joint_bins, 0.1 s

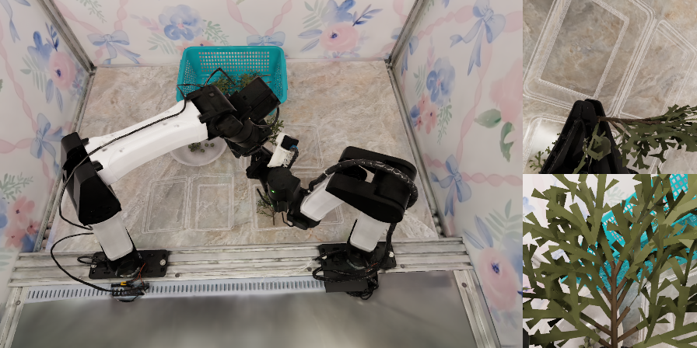R joints 60 97 20 72 40 43, 279 -44 136, 94 33 -8, 21 -75 -63, 7. L joints -57 104 99 -60 -10 -83, 258 -45 198, 36 -27 -89, 39 -82 41, 25. Camera -169 -39 838, 46 -2 -89, -4 -100 0

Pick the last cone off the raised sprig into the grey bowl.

128 128 128 128 128 128 0 128 128 126 130 128 129 66
